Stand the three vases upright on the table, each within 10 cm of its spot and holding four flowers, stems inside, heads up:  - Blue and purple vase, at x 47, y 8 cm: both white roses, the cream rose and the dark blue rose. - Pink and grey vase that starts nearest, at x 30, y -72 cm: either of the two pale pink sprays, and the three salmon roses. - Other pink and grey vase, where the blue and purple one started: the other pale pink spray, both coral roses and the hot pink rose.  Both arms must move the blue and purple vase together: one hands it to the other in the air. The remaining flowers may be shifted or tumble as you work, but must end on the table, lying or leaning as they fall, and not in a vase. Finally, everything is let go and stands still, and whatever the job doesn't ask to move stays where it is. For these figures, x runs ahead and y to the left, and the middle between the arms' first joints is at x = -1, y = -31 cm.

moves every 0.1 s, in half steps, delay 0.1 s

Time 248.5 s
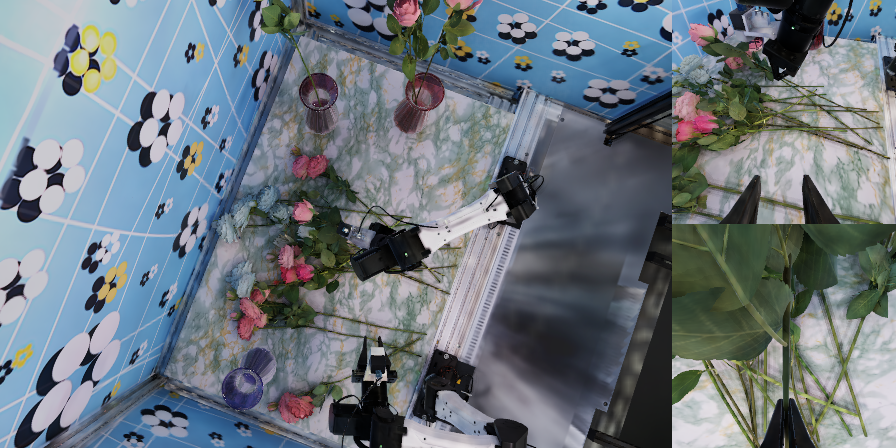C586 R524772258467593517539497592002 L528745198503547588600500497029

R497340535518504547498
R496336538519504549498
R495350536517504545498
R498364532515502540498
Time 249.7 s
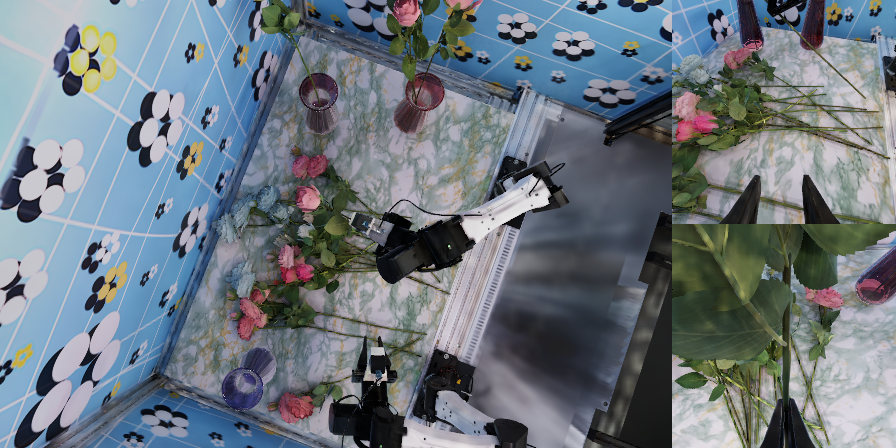C586 R523743265442576529540496591002 L528745198503547588600500497029

R500480500498502505498
hold
R499506498
R500510500
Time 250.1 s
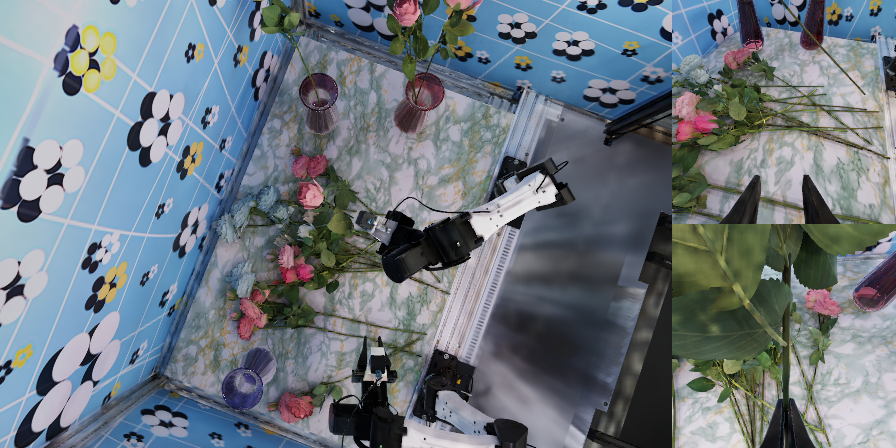C586 R523738266439574529541498591002 L528745198503547588600500497029

R500510500
R499510498
R499510498
R499510498
R499510498
R499508498
R499508498
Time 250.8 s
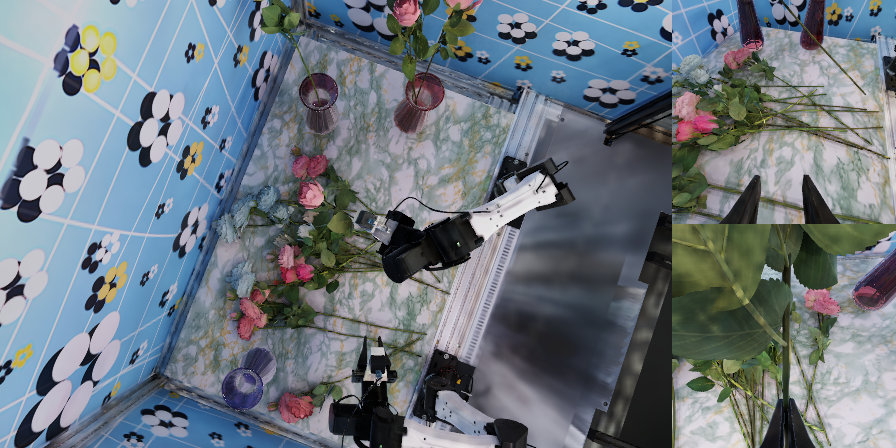C586 R523738266439574529541498591002 L528745198503547588600500497029

R505488515506504504498
R511468532510508511498
R520436559519514520498
R531404583523520529498
R539374599526524536498
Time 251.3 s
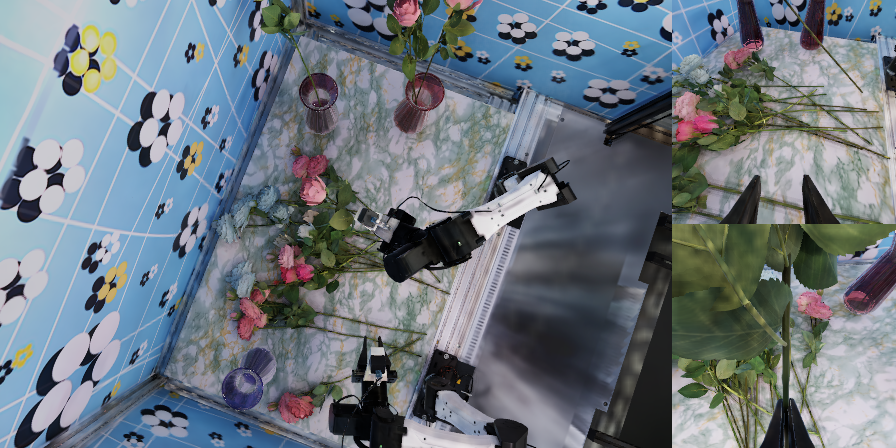C586 R524736269438570534544495590002 L528745198503547588600500497029

R543364608530526539498
R542368615531526536498
R542376613534528534498
R538378610534528534498
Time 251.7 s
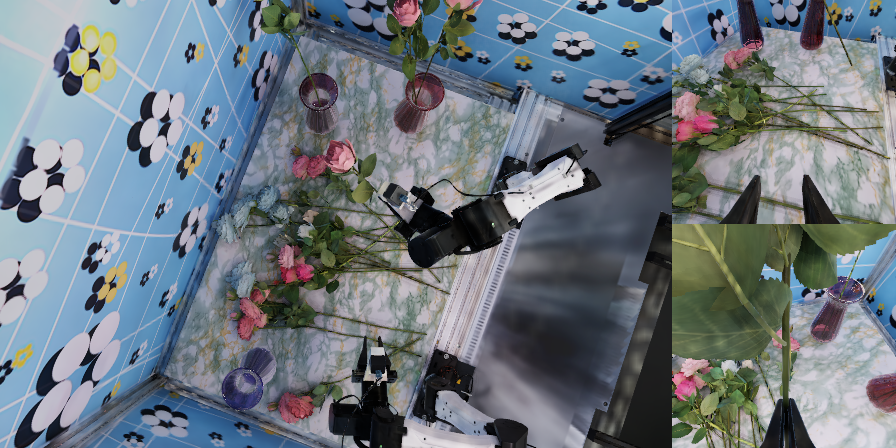C586 R529717283431553549555495583002 L528745198503547588600500497029

R538376606534528534498
R538374606534528534498
R539370603534526537498
R543368602534526537498
